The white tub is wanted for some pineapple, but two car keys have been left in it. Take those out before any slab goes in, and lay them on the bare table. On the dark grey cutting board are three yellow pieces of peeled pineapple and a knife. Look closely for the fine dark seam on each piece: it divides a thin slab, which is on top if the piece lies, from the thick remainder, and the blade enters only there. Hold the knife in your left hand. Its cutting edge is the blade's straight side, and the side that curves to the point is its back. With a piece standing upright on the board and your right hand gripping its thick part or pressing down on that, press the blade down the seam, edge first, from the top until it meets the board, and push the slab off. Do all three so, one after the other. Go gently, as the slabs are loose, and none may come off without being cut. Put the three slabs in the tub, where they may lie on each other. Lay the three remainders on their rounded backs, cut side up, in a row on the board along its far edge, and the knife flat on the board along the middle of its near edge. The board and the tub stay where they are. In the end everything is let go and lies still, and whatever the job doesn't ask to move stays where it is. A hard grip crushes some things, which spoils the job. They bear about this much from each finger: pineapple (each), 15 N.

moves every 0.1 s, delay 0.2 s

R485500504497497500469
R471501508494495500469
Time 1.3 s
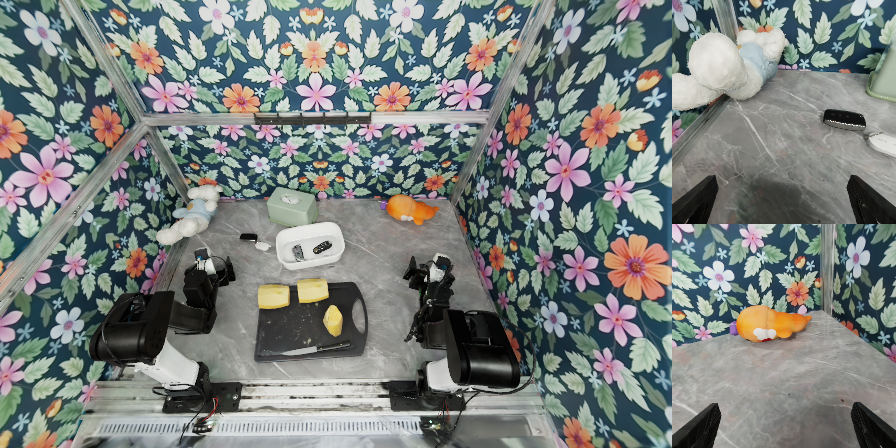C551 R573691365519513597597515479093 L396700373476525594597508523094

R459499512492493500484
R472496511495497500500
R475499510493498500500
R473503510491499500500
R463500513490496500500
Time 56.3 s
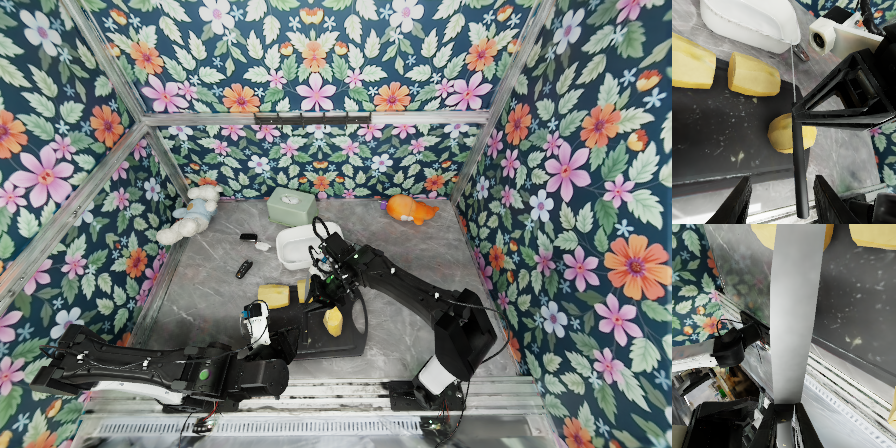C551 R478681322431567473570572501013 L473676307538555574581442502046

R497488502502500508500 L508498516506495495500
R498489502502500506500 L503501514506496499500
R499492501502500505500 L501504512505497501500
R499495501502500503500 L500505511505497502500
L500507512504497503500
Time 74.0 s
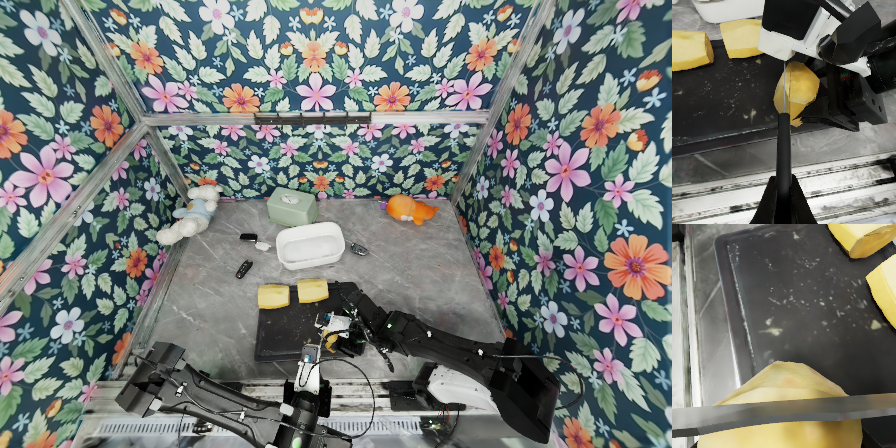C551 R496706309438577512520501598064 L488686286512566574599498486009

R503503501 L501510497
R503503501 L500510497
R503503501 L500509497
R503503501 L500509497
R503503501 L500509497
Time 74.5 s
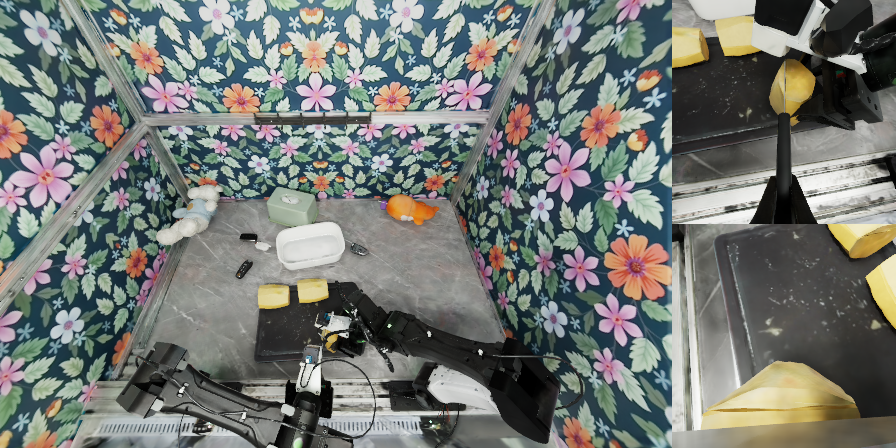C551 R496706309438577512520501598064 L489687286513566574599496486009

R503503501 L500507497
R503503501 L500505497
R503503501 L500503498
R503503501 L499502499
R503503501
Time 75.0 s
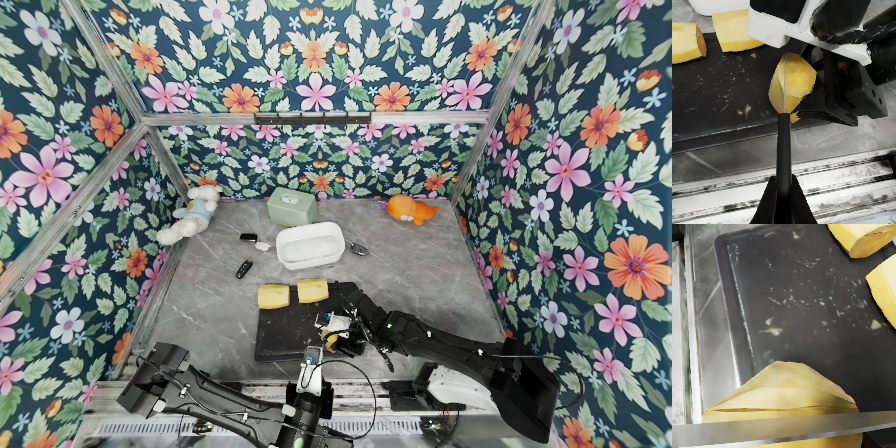C551 R496706309438577512520501598064 L489689285513567573599497485009

R503503501
R503503501
R503503501
R503503501 L501501500
R503503501 L501503500
R503503501 L501504500
R503503501 L501504500
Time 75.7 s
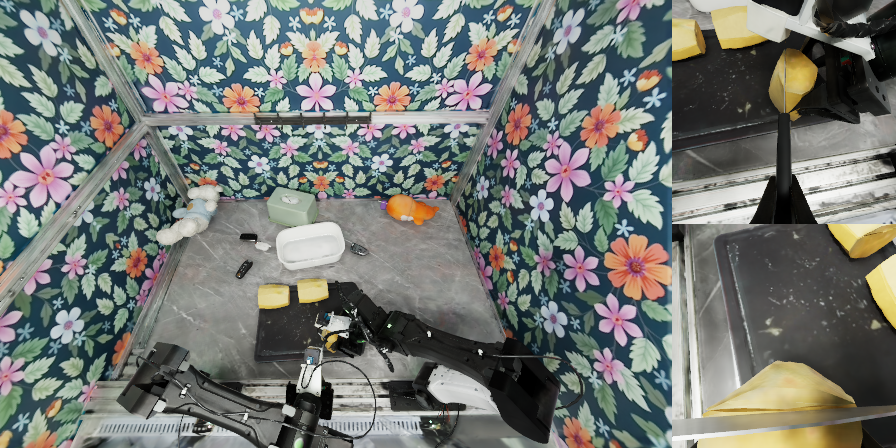C551 R496706309438577512520501598064 L489689285513568572599497485009

R503503501 L501504500
R503503501 L501504500
R503503501 L501503500
R503503501 L501502500
R503503501
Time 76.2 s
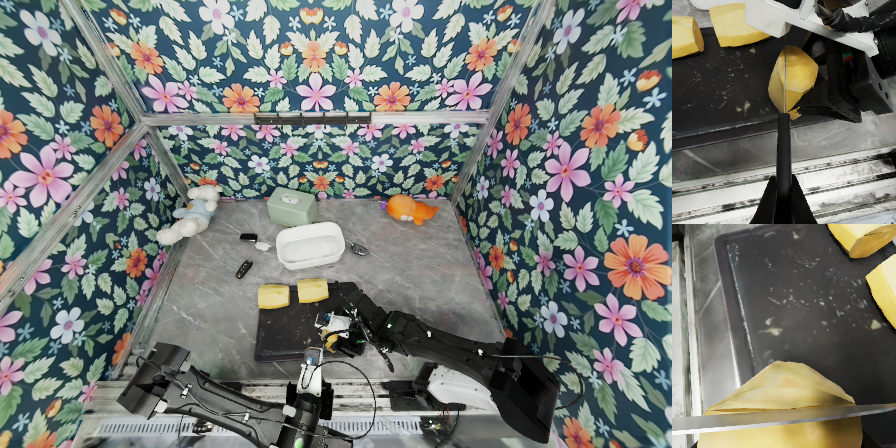C551 R496706309438577512520501598064 L489690285513568572599497485009

R503503501
R503503501
R503503501
R503503501
R503503501
R503503501
R503503501 L501501500
R503503501 L501503500
R503503501 L501504500
R503503501 L501504500
R503503501 L500504500
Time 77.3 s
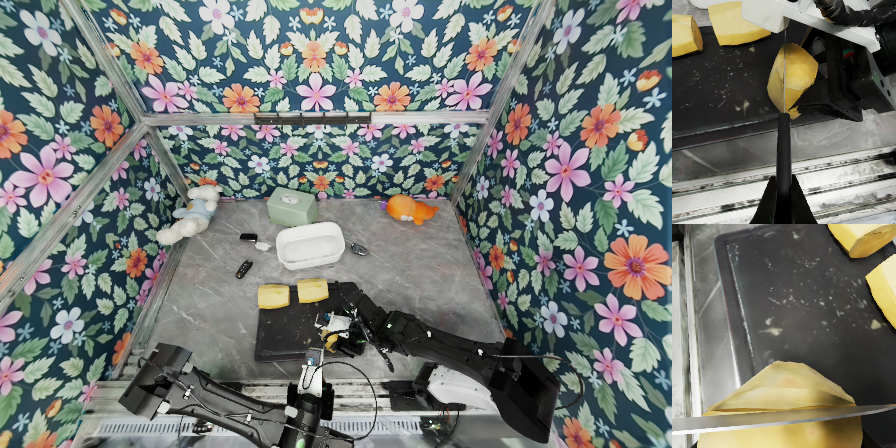C551 R496706309438577512520501598064 L490691285513568572599497485009

R503503501 L500504500
R503503501 L501503500
R503503501 L501503500
R503503501 L502503500
R503503501 L502502500
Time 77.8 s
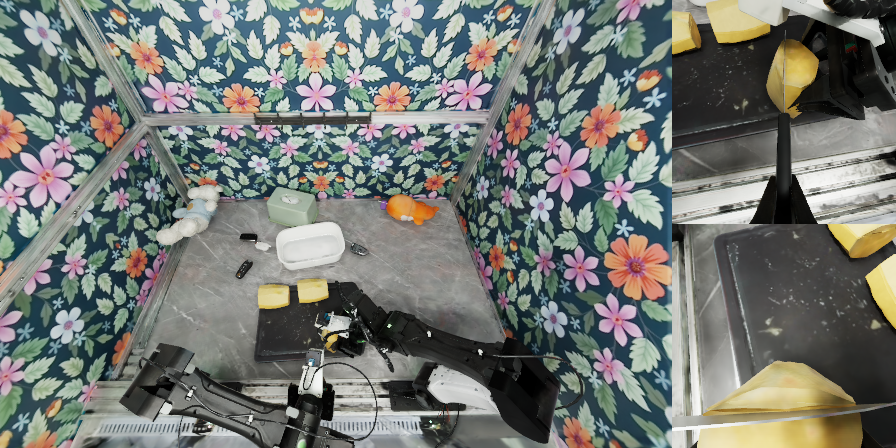C551 R496706309438577512520501598064 L490693285513568573599497485009

R503503501 L503502500
R503503501 L503502500
R503503501 L503503500
R503503501 L503503500
R503503501 L503504500
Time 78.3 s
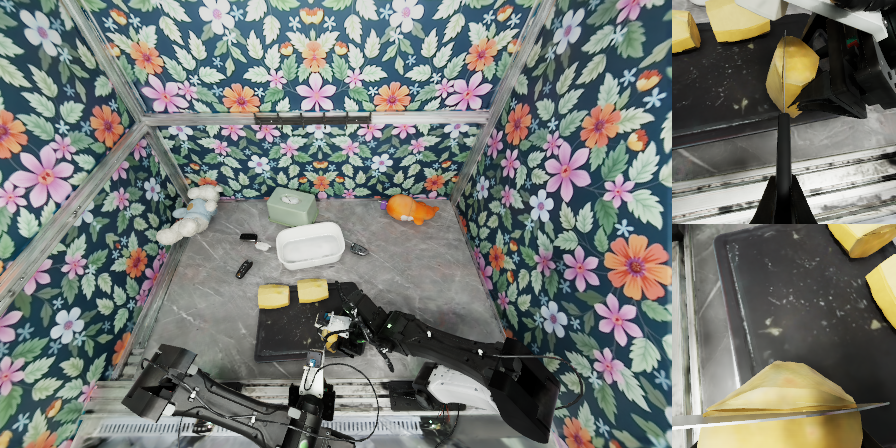C551 R496706309438577512520501598064 L490694285512568573599498485009

R503503501 L502505500
R503503501 L502506500
R503503501 L503507500
R503503501 L503508500
R503503501 L503509500
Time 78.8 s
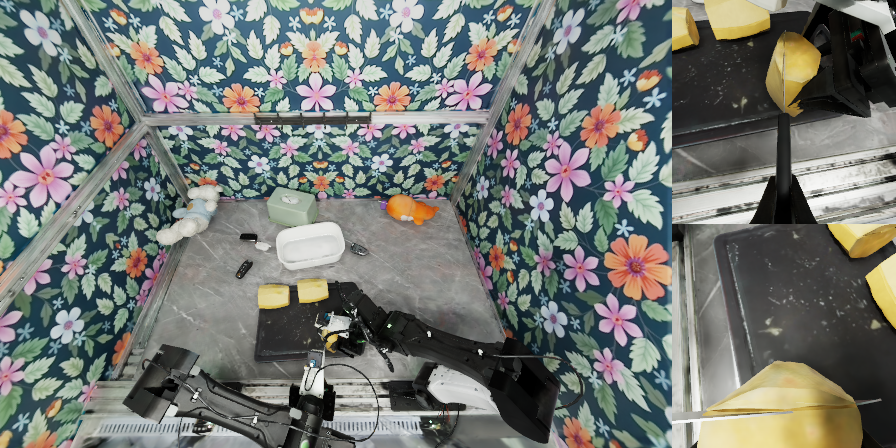C551 R496706309438577512520501598064 L490695285512568573599498485009

R503503501 L503507499
R503503501 L503507500
R503503501 L503508500
R503503501 L503508500
R503503501 L503509500
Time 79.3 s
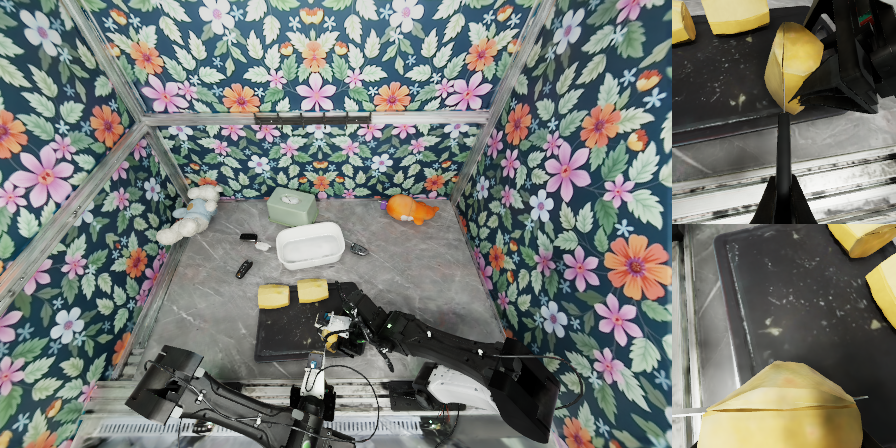C551 R496706309438577512520501598064 L490698285512568573599498485009

R503503501 L503509500
R503503501 L503508500
R503503501 L503509500
R503503501 L503510500
R503503501 L503509499
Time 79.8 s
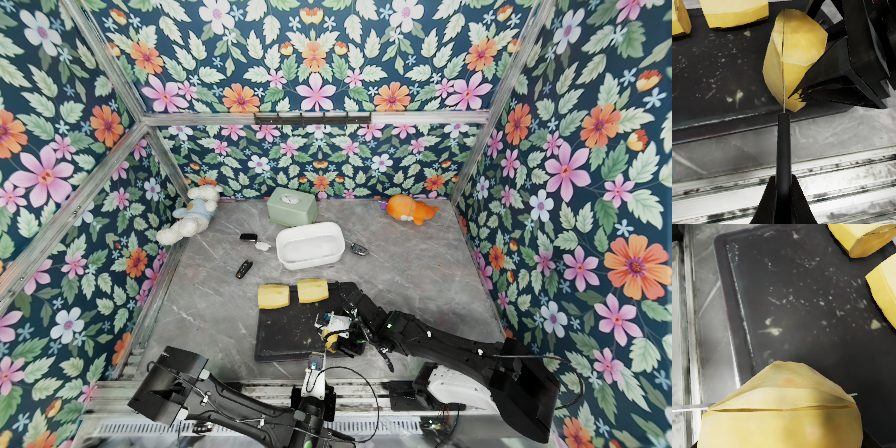C551 R496706309438577512520501598064 L490700285512568573599498485009

R503503501 L502509499
R503503501 L502509499
R503503501 L502509499
R503503501 L502510499
R503503501 L502511499
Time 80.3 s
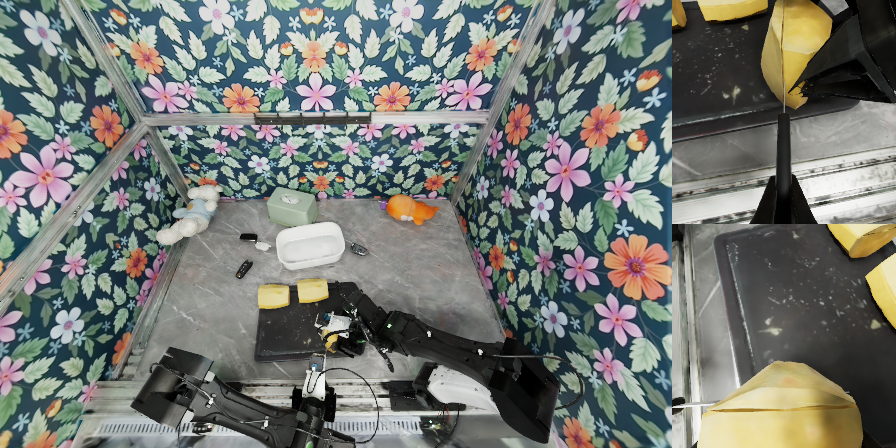C551 R496706309438577512520501598064 L491703285512567573599498485009

R503503501 L502510499
R503502501 L502511499
R503503501 L502511499
R503503501 L502511499
R503503501 L502511498
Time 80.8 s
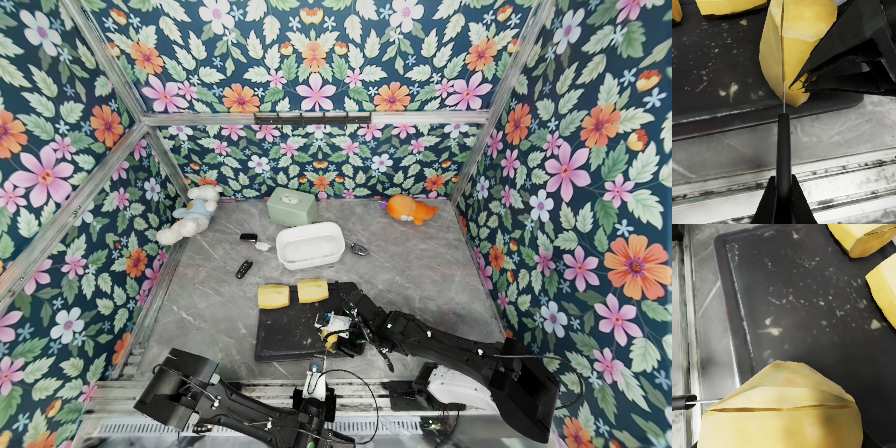C551 R496706309438577512520501598064 L491706285513567573599498485009

R503502501 L502512498
R503503501 L502511498
R503502501 L502512498
R503503501 L502512498
R503503501 L502511498
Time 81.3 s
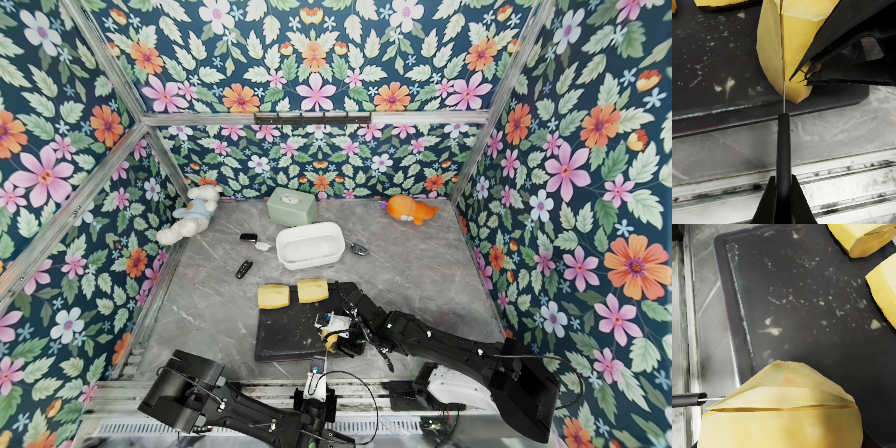C551 R496706309438577512520501598064 L491709285512567574599498485009

R503503501 L502511498
R503502501 L502512499
R503503501 L502511498
R503503501 L502511498
R503503501 L502511498
